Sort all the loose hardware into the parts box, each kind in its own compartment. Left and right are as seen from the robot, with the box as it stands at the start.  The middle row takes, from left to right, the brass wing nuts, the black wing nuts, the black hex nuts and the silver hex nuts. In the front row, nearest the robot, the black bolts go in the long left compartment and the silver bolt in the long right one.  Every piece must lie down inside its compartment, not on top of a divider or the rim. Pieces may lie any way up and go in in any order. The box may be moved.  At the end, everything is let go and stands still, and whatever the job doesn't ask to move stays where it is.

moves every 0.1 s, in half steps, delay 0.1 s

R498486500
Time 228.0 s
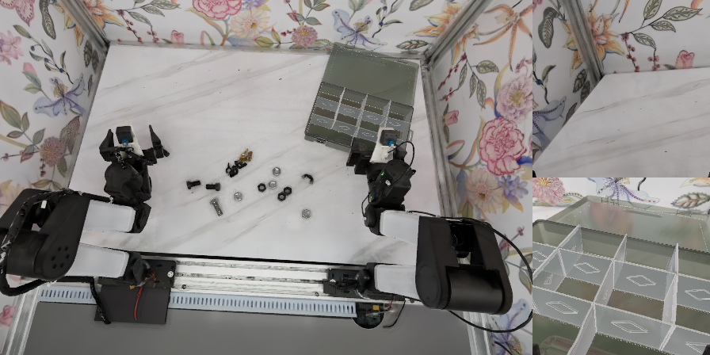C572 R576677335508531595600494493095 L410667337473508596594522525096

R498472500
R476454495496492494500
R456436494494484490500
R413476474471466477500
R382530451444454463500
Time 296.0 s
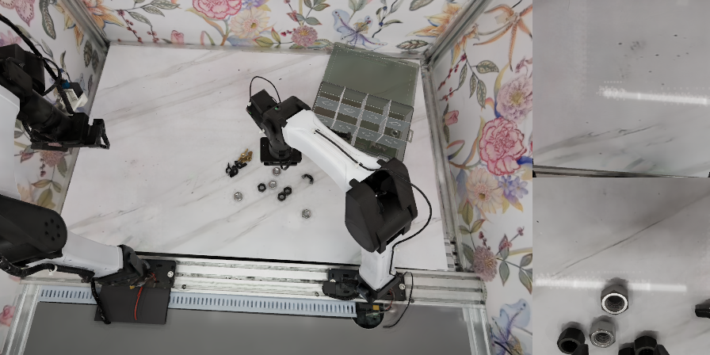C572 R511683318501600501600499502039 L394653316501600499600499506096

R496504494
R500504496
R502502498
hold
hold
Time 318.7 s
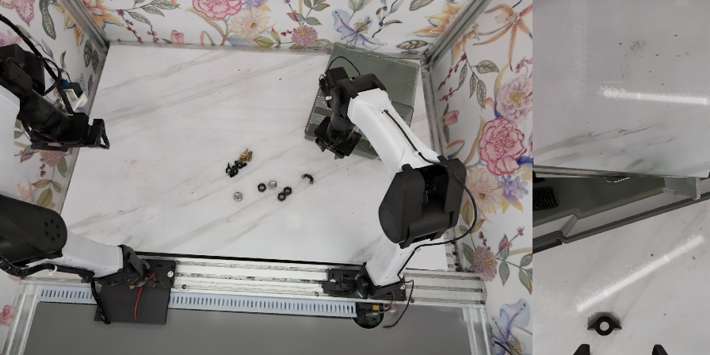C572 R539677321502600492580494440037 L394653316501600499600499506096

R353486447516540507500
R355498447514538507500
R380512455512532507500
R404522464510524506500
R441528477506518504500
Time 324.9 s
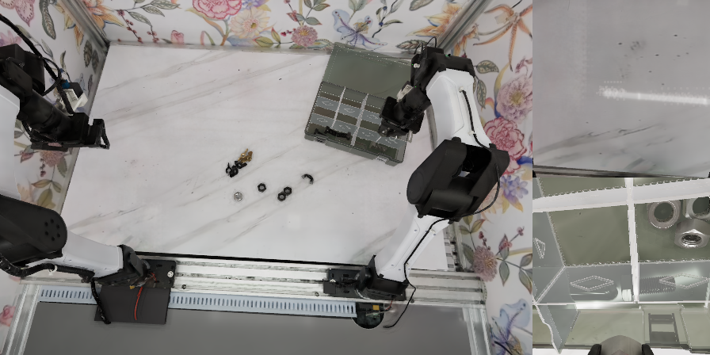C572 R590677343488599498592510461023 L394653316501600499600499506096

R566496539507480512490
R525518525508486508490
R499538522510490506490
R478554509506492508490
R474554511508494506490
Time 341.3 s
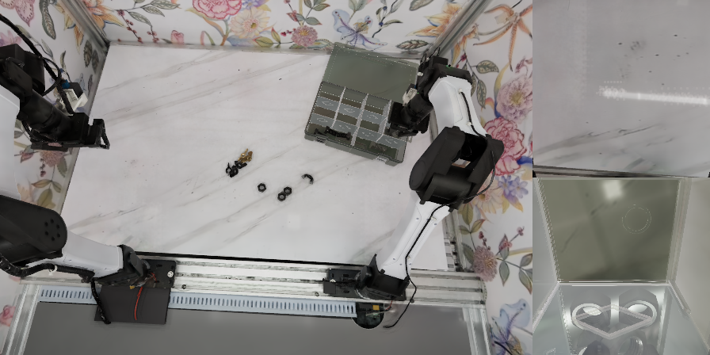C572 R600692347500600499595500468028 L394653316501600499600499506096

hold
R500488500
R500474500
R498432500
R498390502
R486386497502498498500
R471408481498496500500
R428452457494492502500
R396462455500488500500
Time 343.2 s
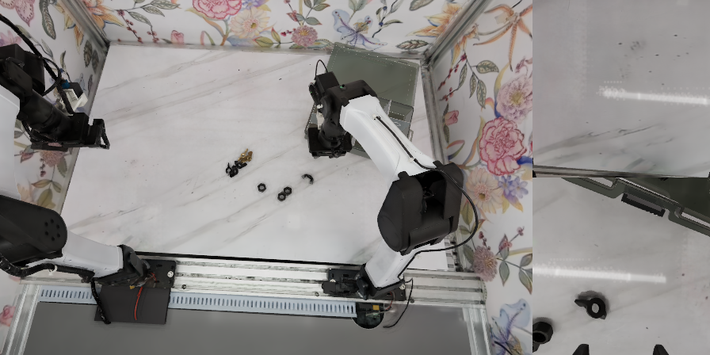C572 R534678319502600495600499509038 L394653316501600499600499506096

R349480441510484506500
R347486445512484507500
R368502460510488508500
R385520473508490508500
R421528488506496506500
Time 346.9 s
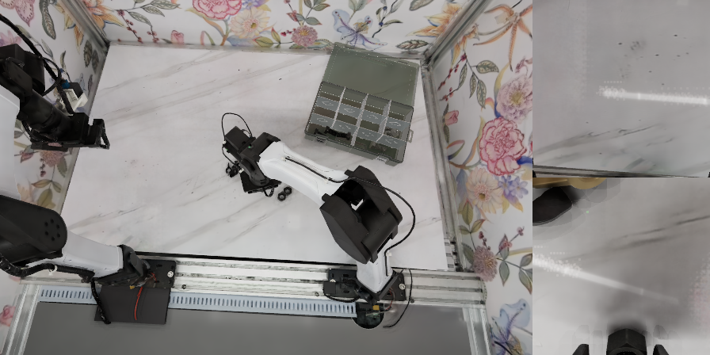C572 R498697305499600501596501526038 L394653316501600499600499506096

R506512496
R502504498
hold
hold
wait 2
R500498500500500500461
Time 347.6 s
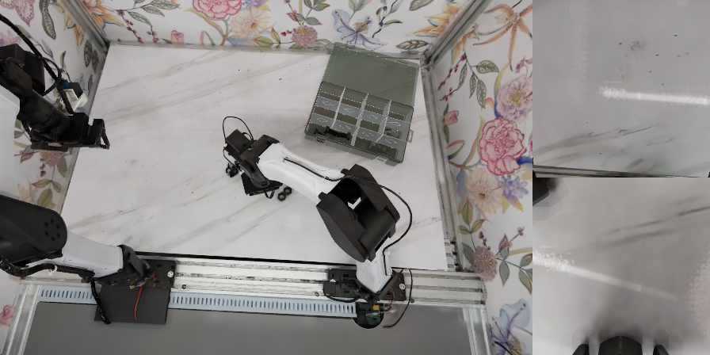C572 R499698305500600499596500526038 L394653316501600499600499506096

R500498500500500500461
R500498500500500500478
R500498500500500500478
R500498500500500500478
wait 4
R500488502
R502476502
R517432513502504502490
R533388523504508504490
R566360545508514510490
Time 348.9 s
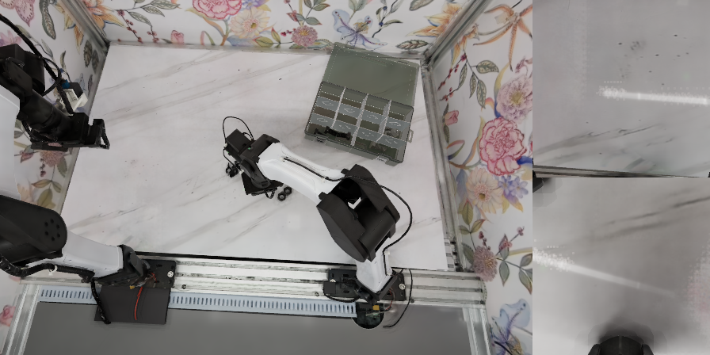C572 R501695305502600498597499525022 L394653316501600499600499506096

R599348564513520513490
R626386576515520515490
R632430582515516515490
R632468578513514513490
R632488574511514514490
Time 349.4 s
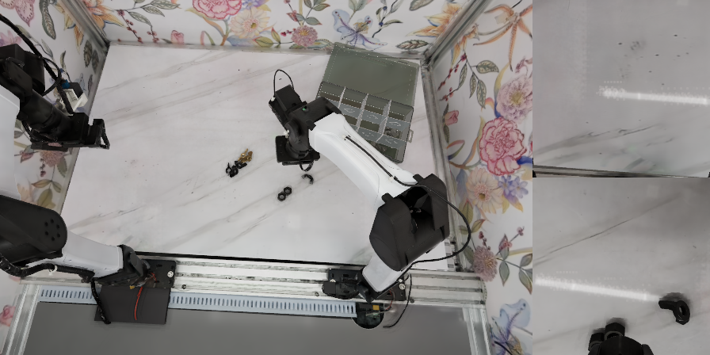C572 R526676321495600507600505506022 L394653316501600499600499506096

R628488578515516515490
R624482584519516517490
R624480588521518517490
R622480590521518517490
R623482598521520517490
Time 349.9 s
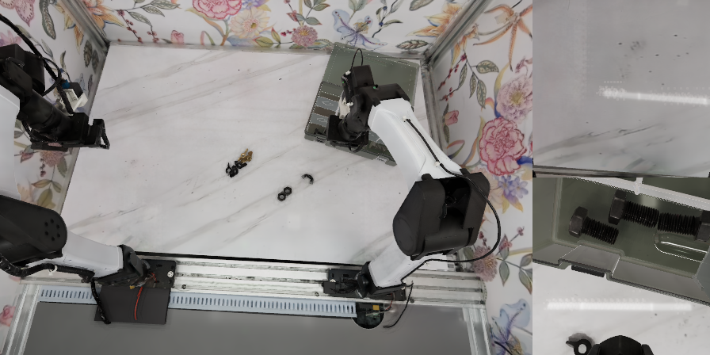C572 R556676335490599513598512486023 L394653316501600499600499506096

R623486604521520515490
R611494599521518513490
R598498592521516511490
R560520579520508509490
R533540571518504505490
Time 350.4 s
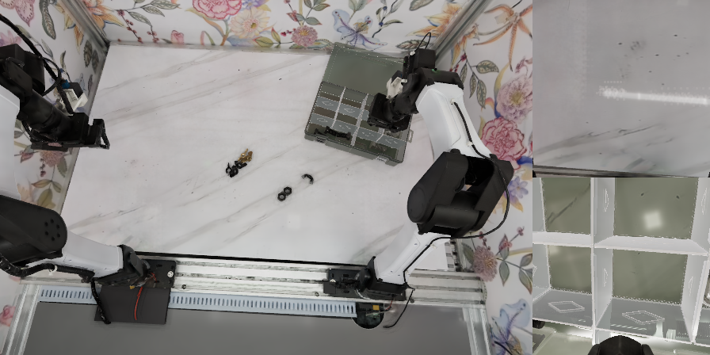C572 R581678351487596524593520469023 L394653316501600499600499506096

R502562554514498503490
R490574543510496504490
R487570527506496504490
R485558521504496504490
R487536519506496504490
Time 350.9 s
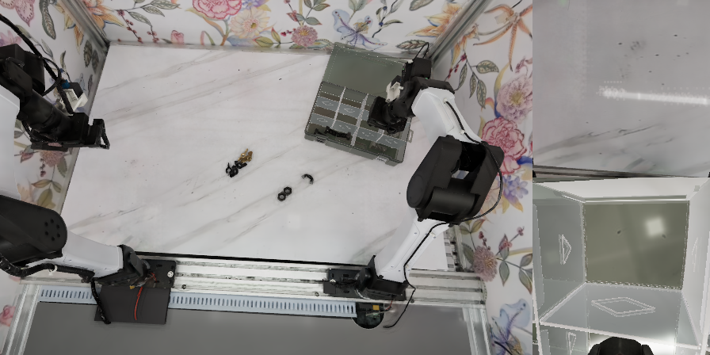C572 R582691354487596524593521469023 L394653316501600499600499506096

R489520517506496504490
R489510515506496504490
R491508512504496504490
R488508511
R490508510
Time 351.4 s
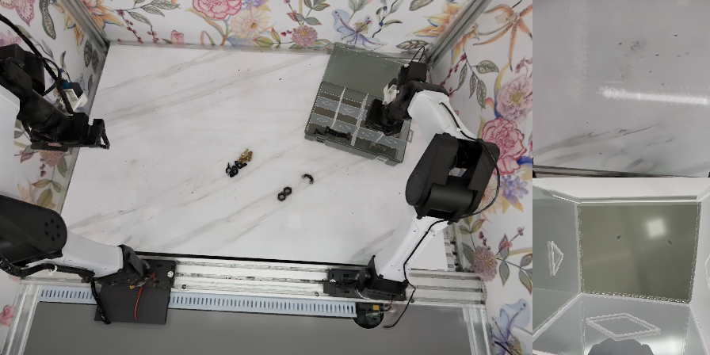C572 R581693355486596525593521470023 L394653316501600499600499506096

R490508510
R490508510
R490506510
R494502508
R496498506
R500496504
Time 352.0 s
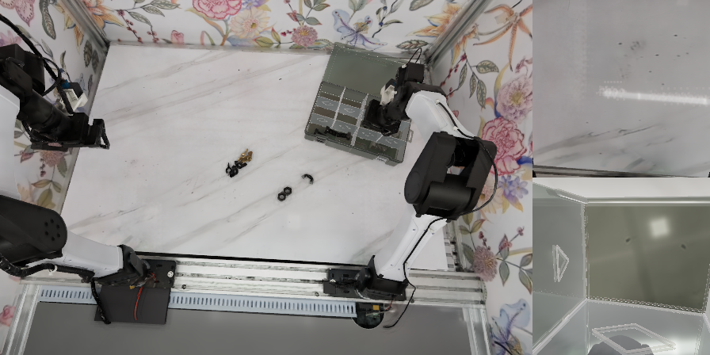C572 R580694356484595526593523471023 L394653316501600499600499506096

hold
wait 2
R502498502502502498514
R502498502502502498505
hold
hold
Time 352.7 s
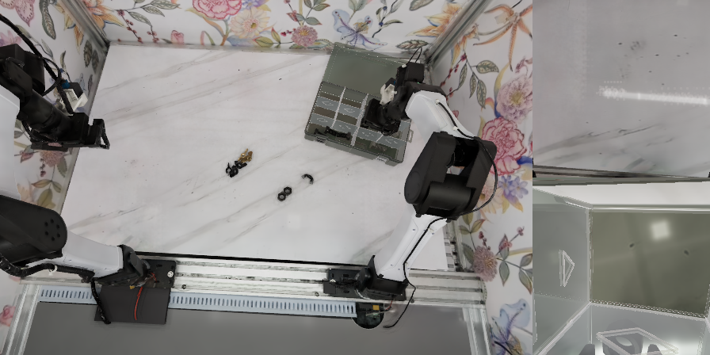C572 R580694357484595527593523472028 L394653316501600499600499506096

R502500496
R502500496
R500500496
R502488494
R502476494
R507434488
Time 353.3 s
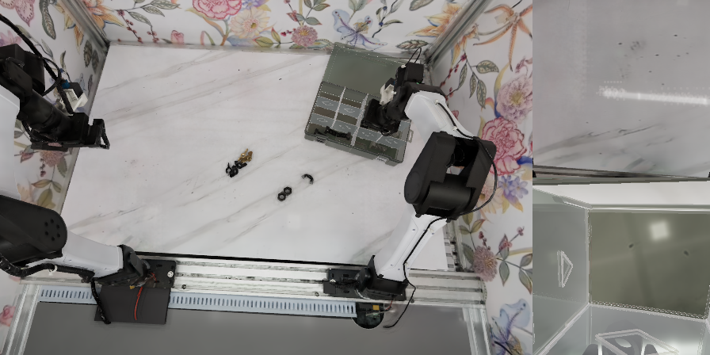C572 R580694357485595527593523472028 L394653316501600499600499506096

R509394482
R511368481
R511358483
R493396468500510498500
R478442451492520498500
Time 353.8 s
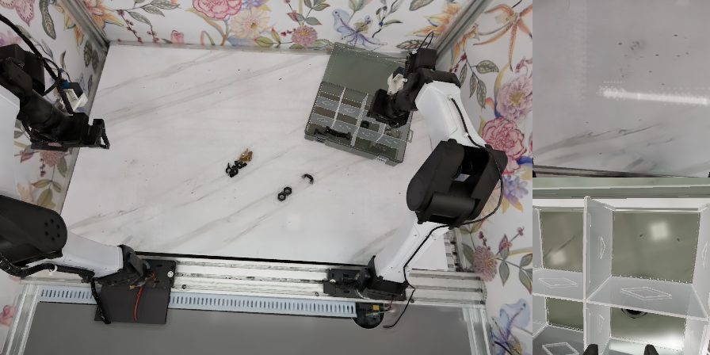C572 R580677355486595529593523472028 L394653316501600499600499506096

R444476424482532499513
R412490404478538499513
R387490389478540497508
R383482387480544497500
R389480387482548495500
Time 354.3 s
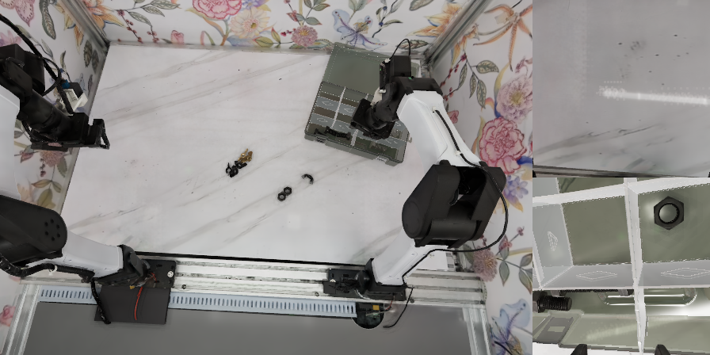C572 R560677338490598518588517455040 L394653316501600499600499506096

R395484389482550495500
R395488389480550495500
R395490389480550493500
R395500393482548493500
R395510395482544493500
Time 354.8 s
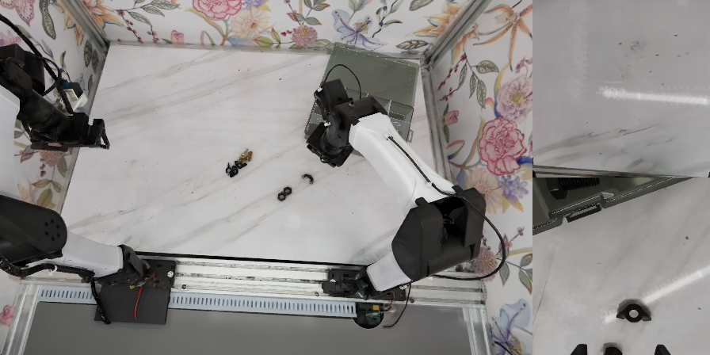C572 R533676318495600508578509438040 L394653316501600499600499506096

R418522412486536495500
R439532431488530495500
R468536451490524492500
R483534469492518492500
R493528482494512494500
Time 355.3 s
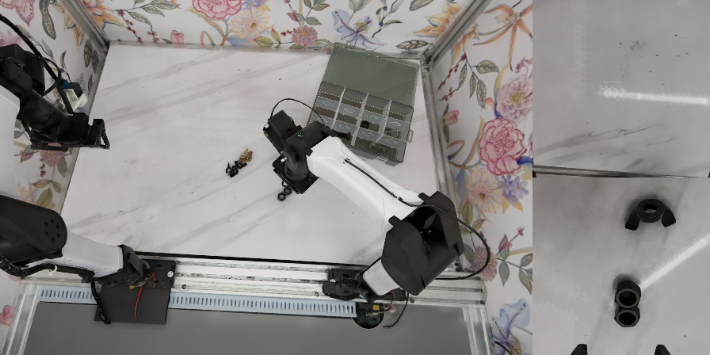C572 R518680304497600502570503428040 L394653316501600499600499506096

R499524486494506492500
R506516490494504494500
R508510494496502494500
R510508494496502494500
R510508494496502494500
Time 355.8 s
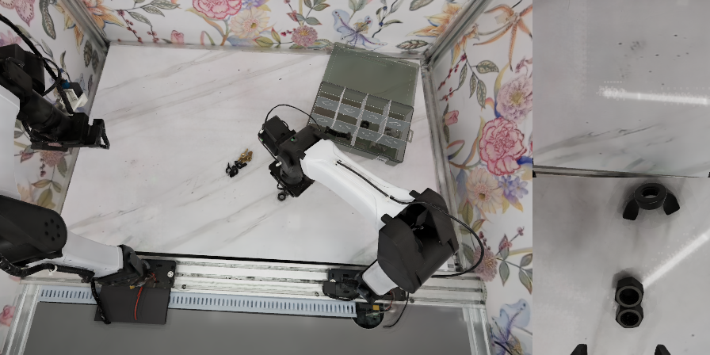C572 R516682303497600502568503427040 L394653316501600499600499506096

R510508492496502494500
R510508494496502494500
R510506494496502494500
R510504494
R508500496
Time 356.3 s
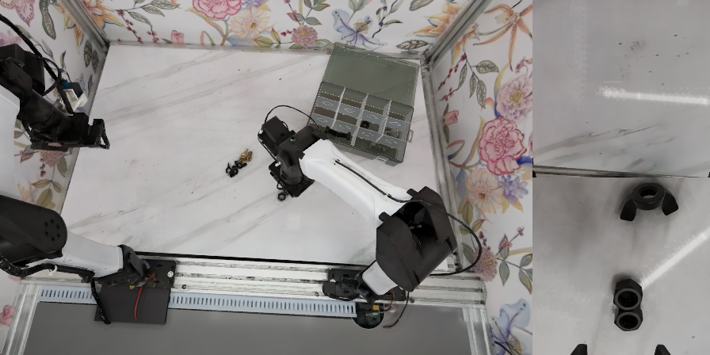C572 R517683302499600500568501426040 L394653316501600499600499506096

R506498498
hold
hold
hold
hold
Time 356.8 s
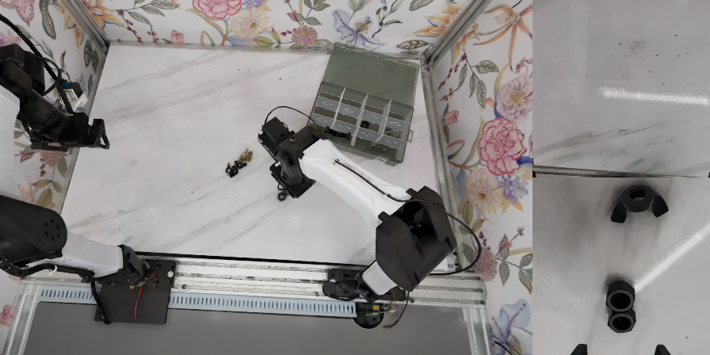C572 R518683302500600499568499426040 L394653316501600499600499506096

hold
R492516508504500504500
R489534515506500506500
R489554513506500506500
R489566513504500506500
R489562513
R489552513504500504500
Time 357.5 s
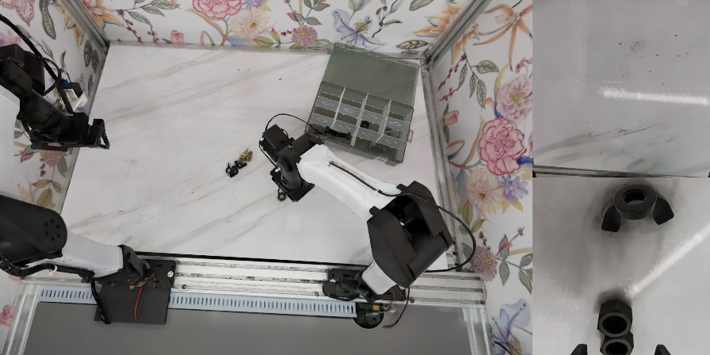C572 R518693301501600498568498426040 L394653316501600499600499506096

R491536512
R492526508502500504500
R494516506
R492510508
R494506506
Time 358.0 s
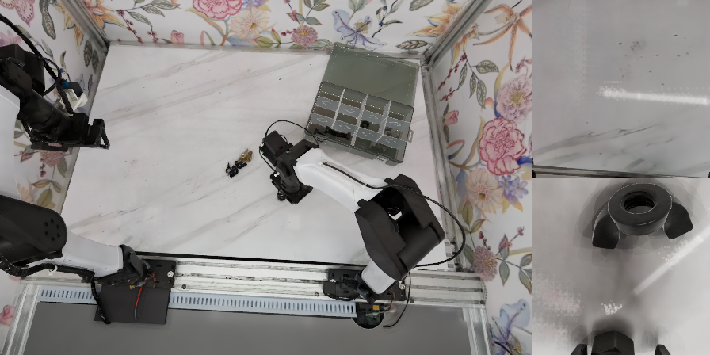C572 R518698301501600499568498426040 L394653316501600499600499506096

R494504506
R494504506
R494504506
R496504504
R496502502
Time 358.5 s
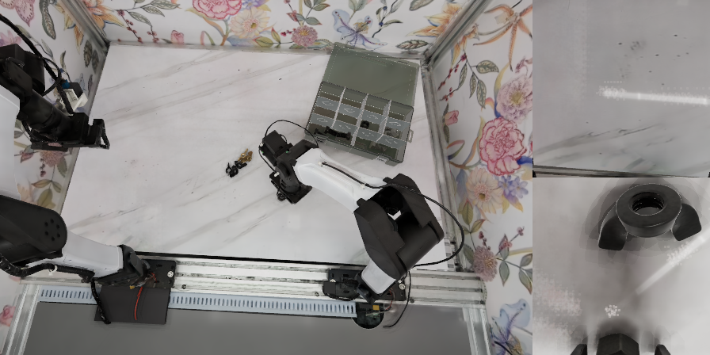C572 R518698302500600499568499426040 L394653316501600499600499506096

hold
hold
hold
hold
R500500498500500500460
R500500498500500500460
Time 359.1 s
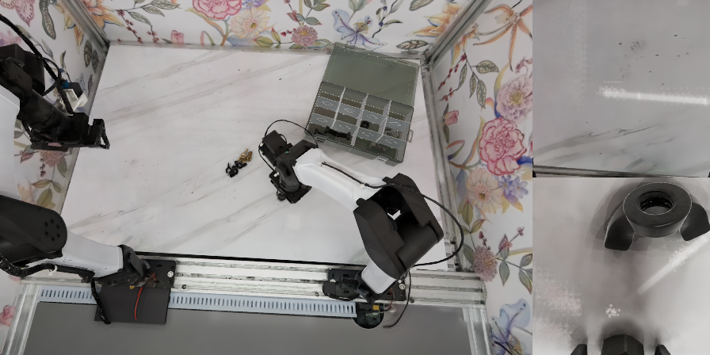C572 R517698302500600500568500426024 L394653316501600499600499506096

R500500498500500500477
R502500500500500500477
R500500500500500500477
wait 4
R502490500
R502478500
R517436511500496498490
R531392523502494494490
R563362553504484492490
R592352576507476488490
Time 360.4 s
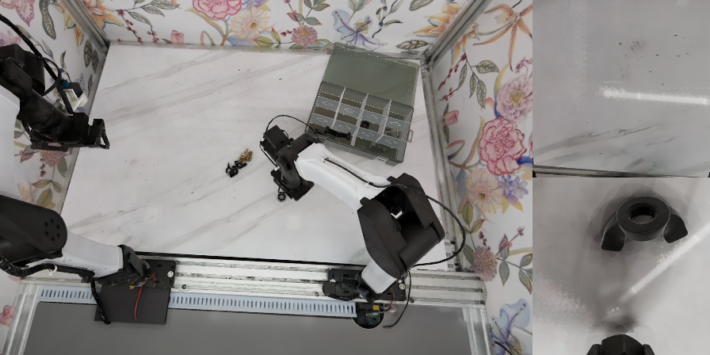C572 R520690306501600498568498427024 L394653316501600499600499506096

R630390586505458478490
R652430585503442468490
R654464585498440466490
R646482591498442466490
R639488602499448468490
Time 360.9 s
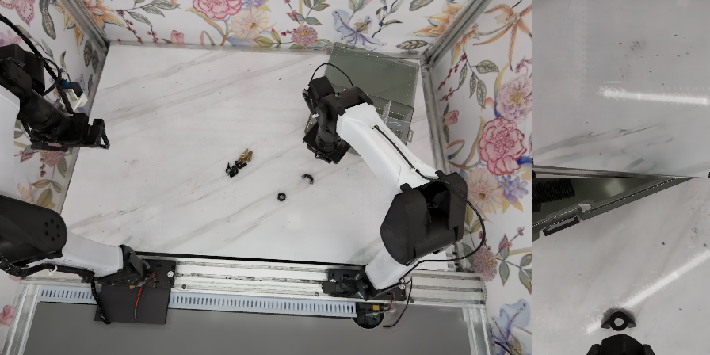C572 R546677325512599503581492442024 L394653316501600499600499506096

R635484606503450470490
R633480610505454472490
R633480610505456474490
R617484605509464478490
R603490597511470479490
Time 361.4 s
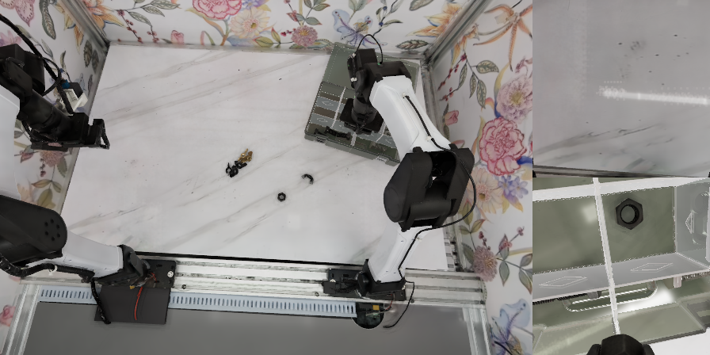C572 R573677346524597507590481460024 L394653316501600499600499506096

R572514575511478483490
R551534564513486487490
R530552547512492491490
R524566533508494494490
R519560521504496496490
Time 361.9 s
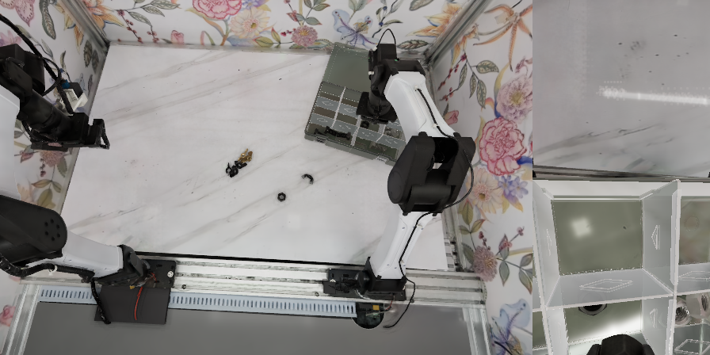C572 R582686353527596511592478467024 L394653316501600499600499506096

R517548517
R517524515506500496490
R513508513506500496490
R509502514
R509502512
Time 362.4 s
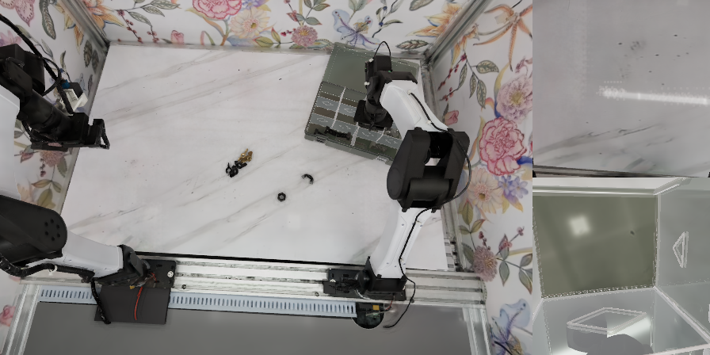C572 R584693354527596511592477467024 L394653316501600499600499506096

R508502510
R508500510
R508498510
R506498508
R506498506
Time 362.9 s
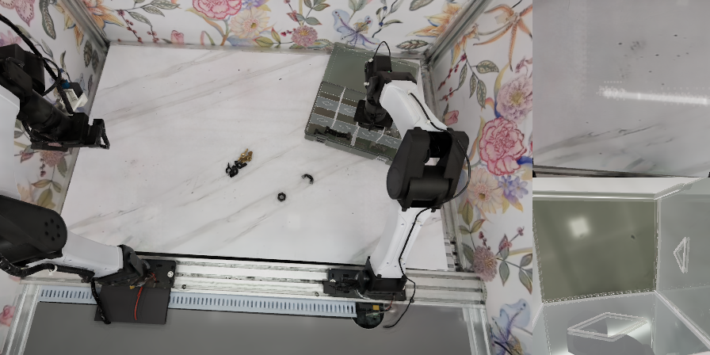C572 R584693354528595511592477467024 L394653316501600499600499506096

R504498506
R502498504
R502498502
R500496502
R500496502
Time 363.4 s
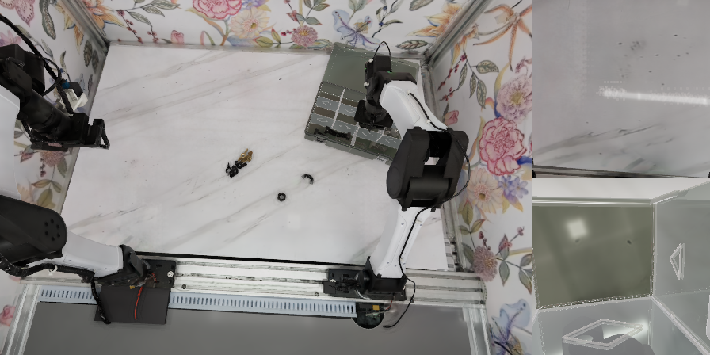C572 R585693355529595512591476467024 L394653316501600499600499506096

R500496502
R500496502
R500496502
R498496502
R498496502
R498496502
R498496502
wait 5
R500500498500500500514
R500500498500500500505
hold
hold
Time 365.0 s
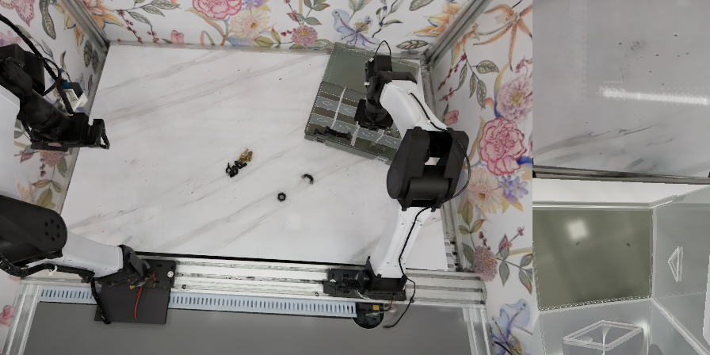C572 R585693355529595512591476467029 L394653316501600499600499506096

hold
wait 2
R498488498
R496476498
R488432495
R484390491
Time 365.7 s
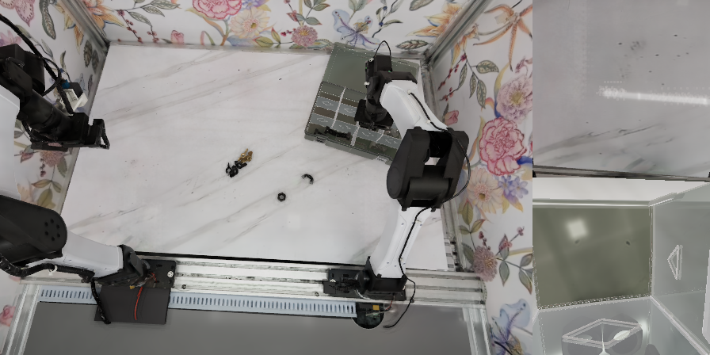C572 R585692354529595511591476468029 L394653316501600499600499506096

R481380489
R475386479500500502500
R456424458496500506500
R439458441494500510500
R406480412491498514510
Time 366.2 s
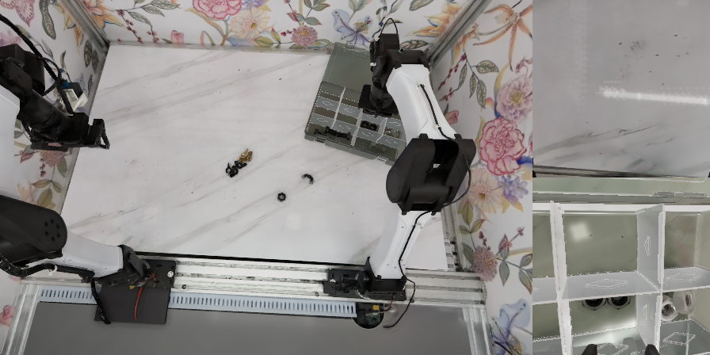C572 R580675353528595513592477468029 L394653316501600499600499506096

R379492391489496519510
R362490382491494522506
R358488380491494524500
R360488382493496524500
R362490382491498524500
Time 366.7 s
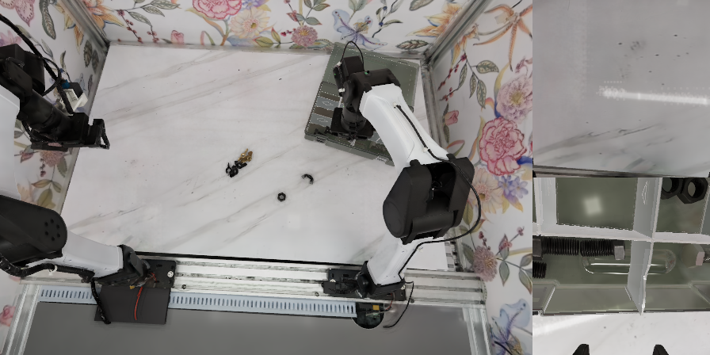C572 R555675332518598508596484478038 L394653316501600499600499506096

R362494382489498523500
R362496382489498523500
R365504384491496522500
R367514384489496525500
R389526403491498520500
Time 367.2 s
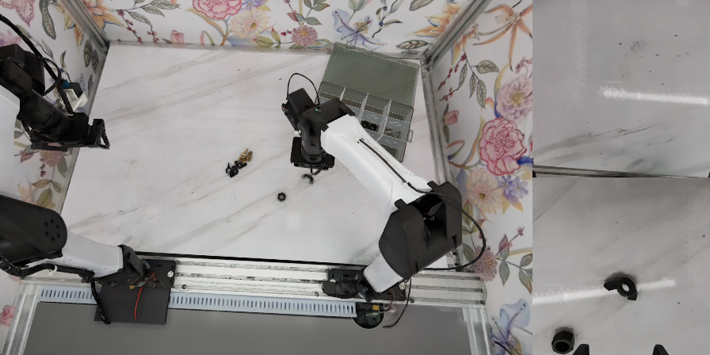C572 R527676310507600503599493488038 L394653316501600499600499506096

R408536424493498518500
R440536449495500514500
R460530462496502510500
R477518475498502506500
R487512481
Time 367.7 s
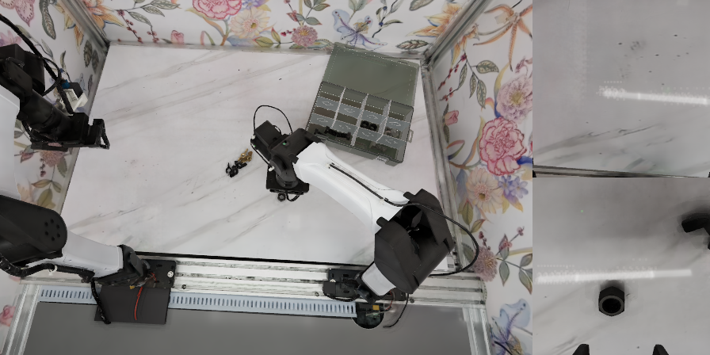C572 R515682299502600501600498492038 L394653316501600499600499506096

R493506486
R495504488
R497500488
R497500488
R497500486
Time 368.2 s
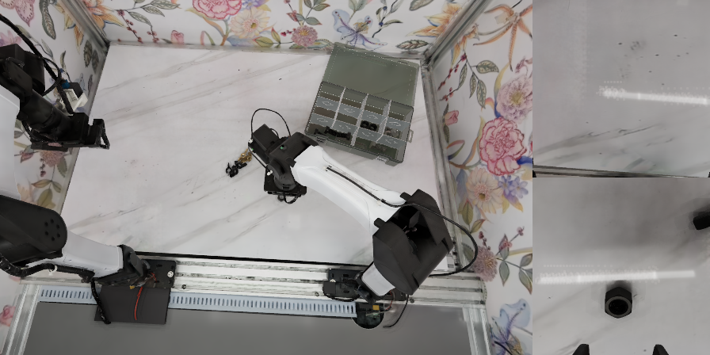C572 R514683299501600501600499491038 L394653316501600499600499506096

R497500486
R499500488
R500498492
R500496496
R498494500
hold
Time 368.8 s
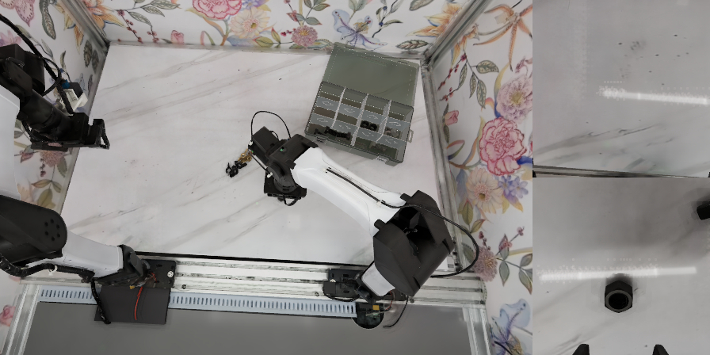C572 R514683298501600500600499491038 L394653316501600499600499506096

hold
hold
R494518506500502502500
R489536513504504504500
R488556511
R492572506
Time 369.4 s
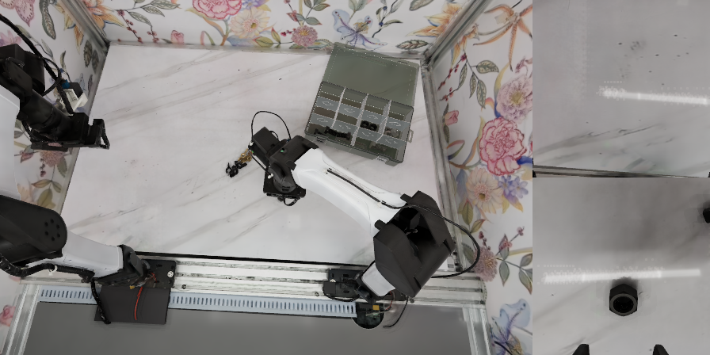C572 R513686298499600501599502490038 L394653316501600499600499506096

R496572504498502500500
R498572502496502498500
R500558502496500496500
R504546500496500496500
R504532500
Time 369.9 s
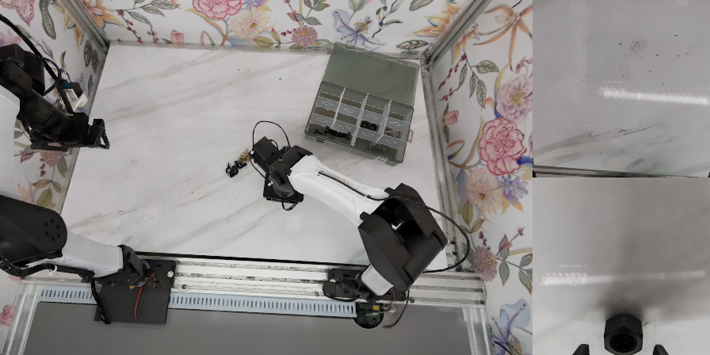C572 R513695298499600501599502489038 L394653316501600499600499506096

R504526500496500496500
R504524500496500494500
R506522498496500494500
R506522498496500494500
R506522500496500494500
